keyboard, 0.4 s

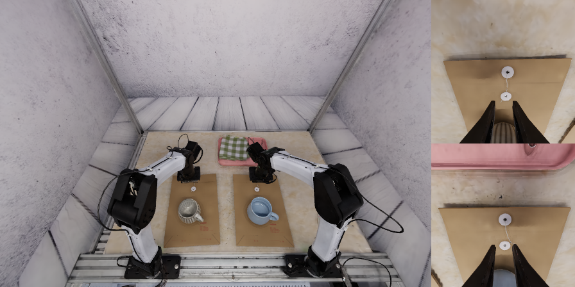R 202 745 407, 2 99 14, 100 -1 -3, 25. L -127 739 405, 1 99 13, 100 -2 5, 25. Camera 802, -1 75 66, 100 1 0

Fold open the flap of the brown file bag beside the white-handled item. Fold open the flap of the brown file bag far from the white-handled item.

R> x1 L> f1 x1
